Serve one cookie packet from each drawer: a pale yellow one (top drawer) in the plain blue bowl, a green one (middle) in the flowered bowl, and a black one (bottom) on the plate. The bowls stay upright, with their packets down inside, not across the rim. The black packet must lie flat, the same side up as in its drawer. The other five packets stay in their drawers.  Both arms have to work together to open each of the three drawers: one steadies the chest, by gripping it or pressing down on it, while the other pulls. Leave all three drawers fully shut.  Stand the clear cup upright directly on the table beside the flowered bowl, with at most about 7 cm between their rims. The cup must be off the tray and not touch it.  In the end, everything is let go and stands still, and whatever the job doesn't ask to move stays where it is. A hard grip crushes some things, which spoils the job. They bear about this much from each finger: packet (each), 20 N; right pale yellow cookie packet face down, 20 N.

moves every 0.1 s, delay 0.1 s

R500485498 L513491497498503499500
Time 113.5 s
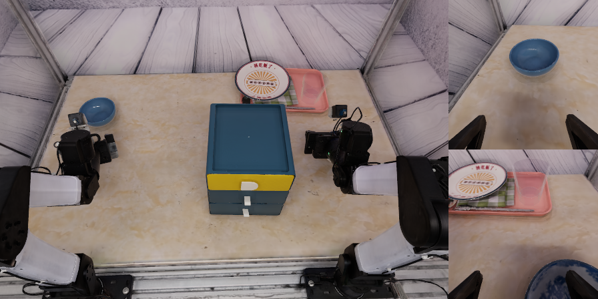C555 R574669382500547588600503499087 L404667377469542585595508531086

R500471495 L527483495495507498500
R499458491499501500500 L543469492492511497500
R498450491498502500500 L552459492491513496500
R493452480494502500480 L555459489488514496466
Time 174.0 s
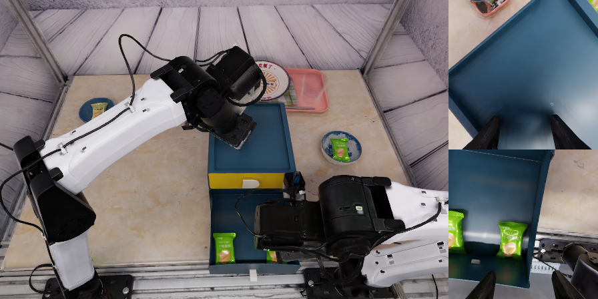C555 R533644293498597524599499511057 L507631353527589536580500439053

R487495485506508501500 L498509497497500502500
R485496483507508501500 L498509497497500502500
R479498477507506501500 L498509497497500502500
R484497485506506501500 L498509498497500502500
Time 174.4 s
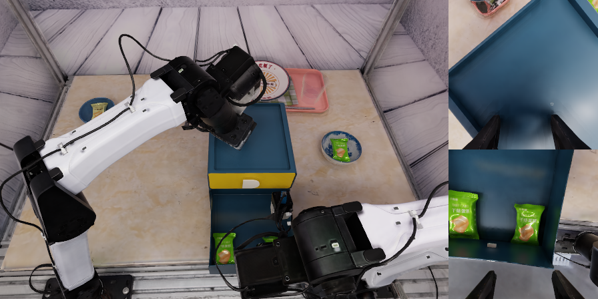C555 R527645284500597525599498510057 L507631353527589537580500439053

R484504490508508503500 L498509498497500502500
R483508493509508504500 L498509497497500502500
R481512491510506503500 L498509497497500502500
R482512494510506503500 L498509497497500502500
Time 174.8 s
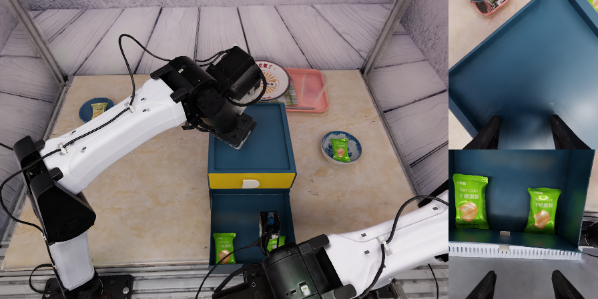C555 R521648277502596529600496506057 L507631353527589537580500439053

R487506499508505504500 L498509497497500502500
R492504504508505504500 L498509497497500502500
R495504506508504504500 L498509498497500502500
R497506507509503502500 L498509498497500502500
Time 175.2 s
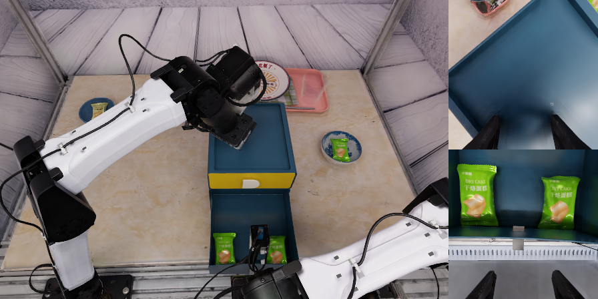C555 R516653274501595532600498502057 L507631353527589537580500439053

R499507508509503501500 L498509497497500502500
R500506508508503501500 L498509497497500502500
R501505508508503501500 L498509497497500502500
R501505508508502500500 L498509497497500502500
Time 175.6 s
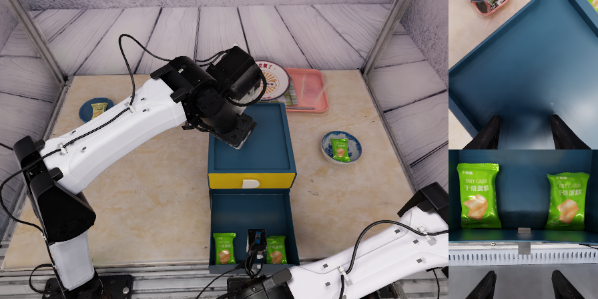C555 R515656274501594534600499500057 L507631353527589537580500439053

R501505508508502500500 L498509497497500502500
R502502508507501500500 L498509497497500502500
R503499508507501500500 L498509497497500502500
R504497508506500500500 L498509497497500502500
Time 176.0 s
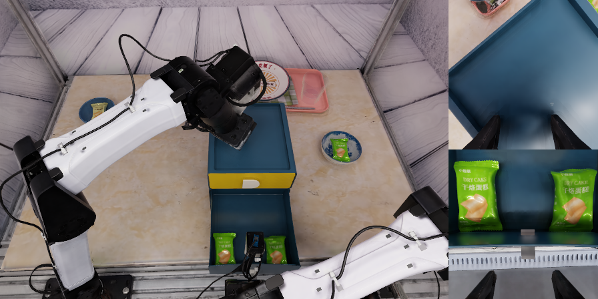C555 R514658274502593536600499498057 L507631353527589537580500439053

R505497508506500500500 L498509498497500502500
R505497508506500499500 L498509498497500502500
R506497508506500499500 L498509497497500502500
R505496507506500499500 L498509497497500502500
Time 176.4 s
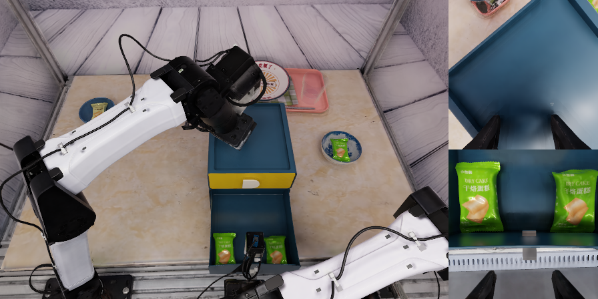C555 R513658275501593537600500498057 L507631353527589537580500439053

R506497506504500499500 L498509497497500502500
R505498504503501499500 L498509497497500502500
R504498503 L498509497497500502500
R502498501 L498509498497500502500
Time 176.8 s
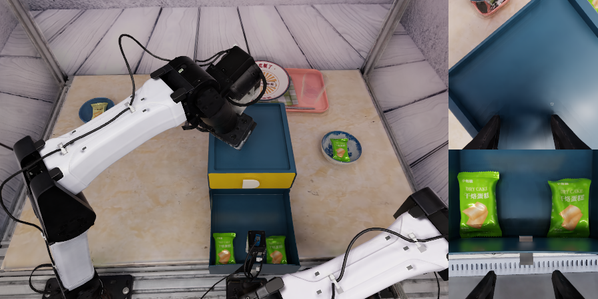C555 R514658276501591541600499498057 L507631353527589537580500439053

L498509498497500502500
L498509497497500502500
L498509497497500502500
L498509497497500502500
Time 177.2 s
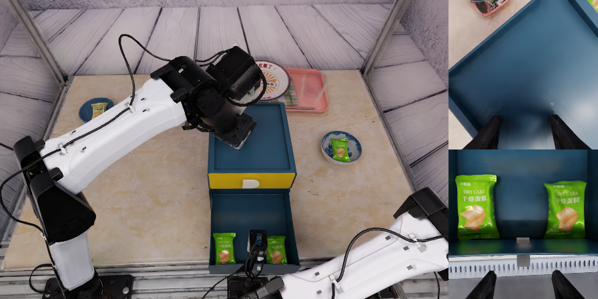C555 R515658277502591542600499497057 L507631353527589537580500439053

L498509497497500502500
L498509497497500502500
L498509497497500502500
R500499511 L498509498497500502500
R500499524 L498509497497500502500
R501500537503499500500 L498509497497500502500
R499501544508498500500 L498509497497500502500
R497502534508496500500 L498509498497500502500
R497501538514496500500 L498509498497500502500
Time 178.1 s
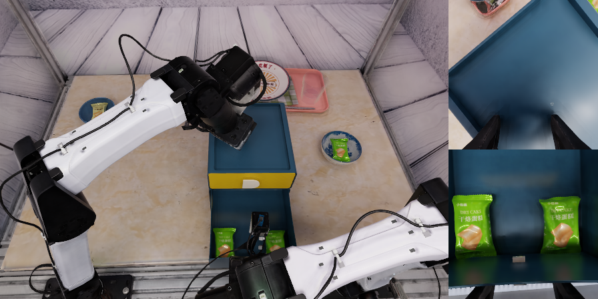C555 R516657286504590543600499494057 L507631353527589537580500439053

R496500542519496500500 L498509497497500502500
R496499535516497501500 L498509497497500502500
R496498535520497501500 L498509497497500502500
R495498535523497501500 L498509497497500502500
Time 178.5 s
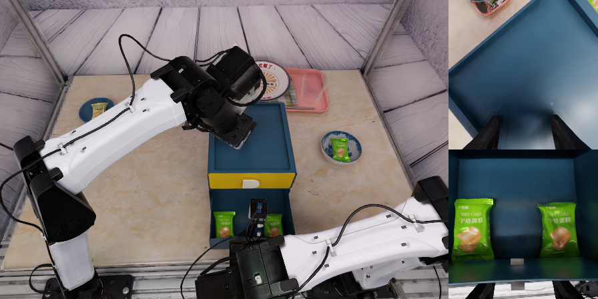C555 R517658296504583555600498496057 L507631353527589537580500439053

R495498540527498501500 L498509497497500502500
R495497543530499501500 L498509497497500502500
R495497545531499500500 L498509498497500502500
R495497545532499499500 L498509497497500502500
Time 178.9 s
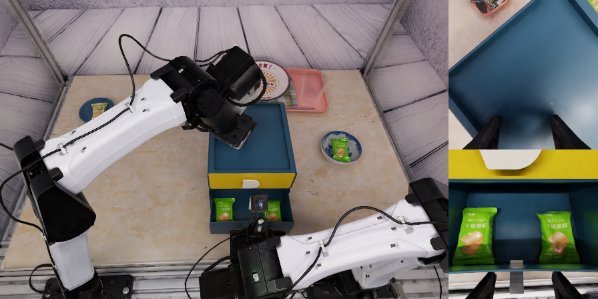C555 R517658306503569572600499497057 L507631353527589537580500439053

R495497544532499499500 L498509497497500502500
R494496542531498500500 L498509497497500502500
R494495535524498500500 L498509498497500502500
R493494529517498501500 L498509498497500502500
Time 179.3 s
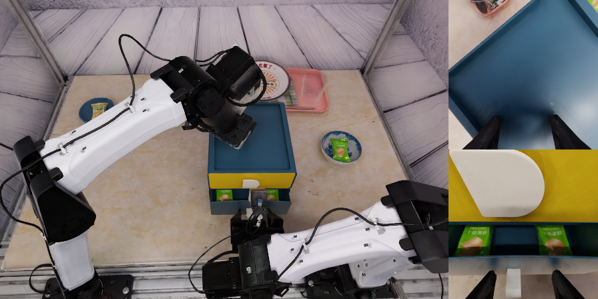C555 R518659318504547588600498497057 L507631353527589537580500439053

R491494524511499501500 L498509497497500502500
R492494521507499502500 L498509497497500502500
R493494515505499502500 L498509497497500502500
R494494509504499503500 L498509497497500502500
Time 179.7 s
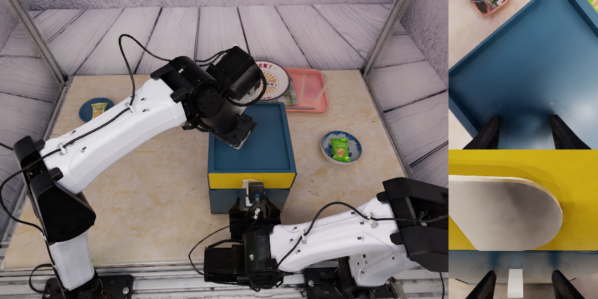C555 R517659324504539592600497497057 L507631353527589537580500439053

R495495506504499502500 L498509497497500502500
R497496505503500502500 L498509497497500502500
R497496494503500502500 L498509497496500502500
R497496483503500502500 L498509497496500502500
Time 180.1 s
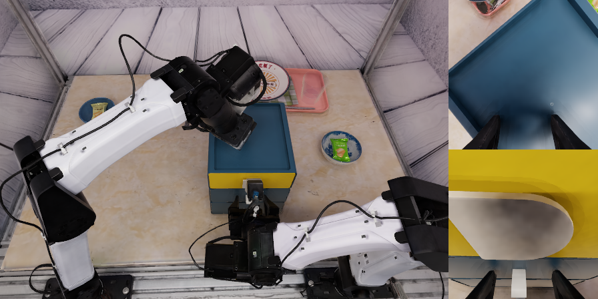C555 R516659325502539592600497498057 L507631353527589537580501439053

R497497472503500502500 L498509497496500502500
R498500466501500501500 L498509496496500502500
R503510474500500500495 L499509496496500502500
R507520483499499500495 L499509496496500502500
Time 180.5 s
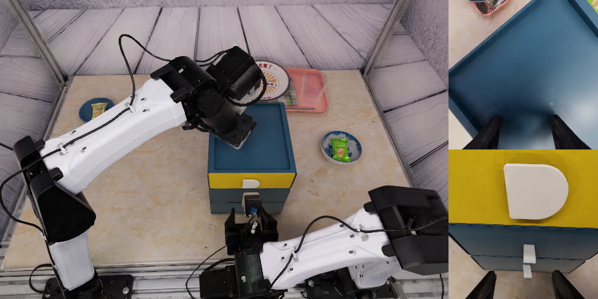C555 R514658316498537593600499503057 L507631353527589537580501439053

R508529492499500499495 L498509496496500502500
R508533495499500499495 L498509497497500502500
R503532495499500500495 L498509496496500502500
R501524496498500501495 L498509496496500502500
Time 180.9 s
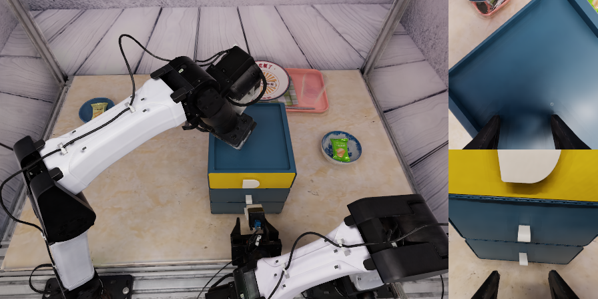C555 R516664313497535593600498504049 L507631353527589537580501439053

R500521497 L498509497496500502500
R500519498499501501500 L498509496496500502500
R501520498 L498509496496500502500
R502519499 L499509496496501502500
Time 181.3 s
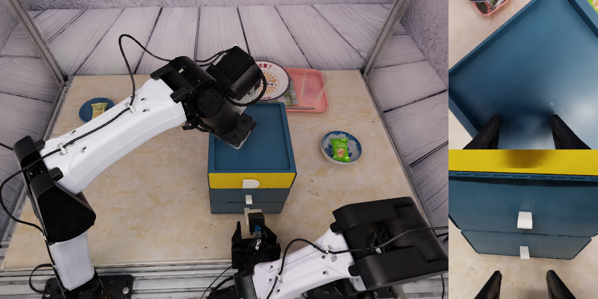C555 R516669313496535593600499505046 L507631353527589537580501439053

R503517499 L498509496496500502500
R503516499 L499509496496500502500
R502516499 L499509496496501502500
R502513499 L498509496496500502500
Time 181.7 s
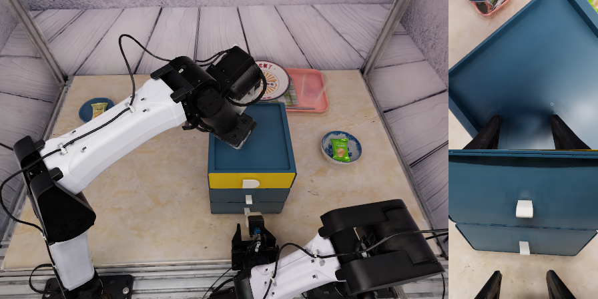C555 R516672313496535593600500504046 L507631353527589537580501439053

R502510499 L498509496496500502500
R503508499 L499509496496501502500
R504508499 L499509496496501502500
R504507499 L499509496496500502500
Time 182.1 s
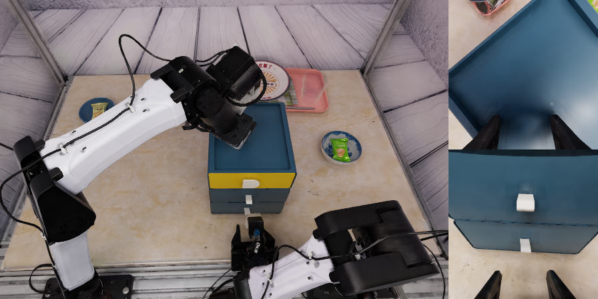C555 R516674313496535593600500504046 L507631353527589537580501439053

R502504499 L499509496496501502500
R501502499 L499509496496501502500
L499509496496500502500
L499509496496501502500
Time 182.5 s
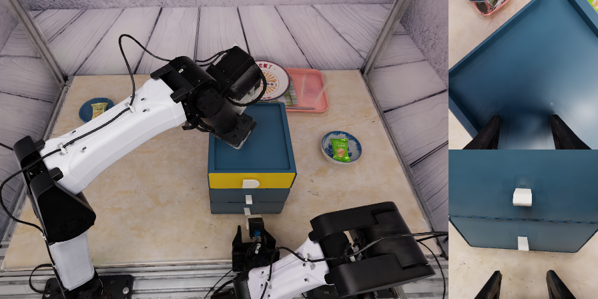C555 R516675313496536593600499504046 L507631353527589537580501439053

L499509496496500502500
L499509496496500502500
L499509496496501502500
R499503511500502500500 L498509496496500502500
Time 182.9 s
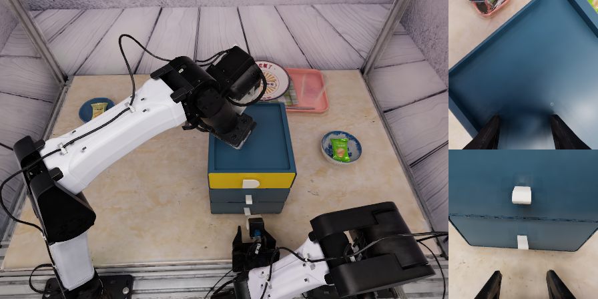C555 R516675313497536593600499504046 L507631353527589537580501439053

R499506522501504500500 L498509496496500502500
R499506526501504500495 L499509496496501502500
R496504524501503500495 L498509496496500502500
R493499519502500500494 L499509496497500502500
